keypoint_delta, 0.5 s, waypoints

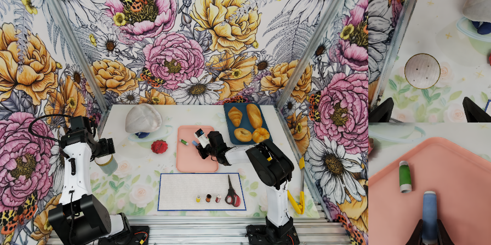R 75 867 558, -52 62 59, 75 0 66, 18. L -369 691 415, -14 92 38, 94 0 34, 92. Camera 886, -1 76 65, 100 1 0

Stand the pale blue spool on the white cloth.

R487419484514518494510522484 L500500500504500502496500499
